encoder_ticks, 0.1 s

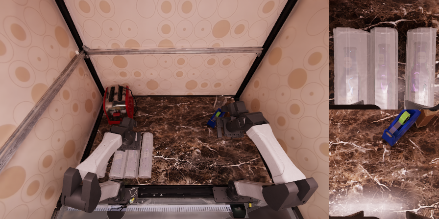R joints 10 73 77 -71 4 9, 238 -268 204, 41 -1 -91, -1 -100 0, 74. L joints -13 73 53 -53 -4 -13, 216 255 92, 29 0 -96, 1 -100 1, 74. Camera -125 62 876, 64 -1 -77, -1 -100 0
2158,2879,2930,1243,2094,2155,74,1898,2882,2651,1440,2006,1899,74

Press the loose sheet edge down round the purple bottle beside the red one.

2158,2879,2930,1243,2094,2155,74,1897,2909,2576,1510,2008,1904,74
